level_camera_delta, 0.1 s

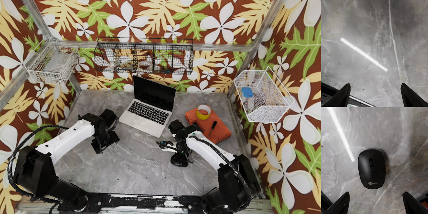R 111 807 305, 2 100 2, 27 -2 96, 80. L -270 785 342, 0 100 -1, 79 1 62, 79. Camera 888, 0 79 61, 100 0 0

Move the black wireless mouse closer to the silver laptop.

R498501492497498501501 L500500500500500500499
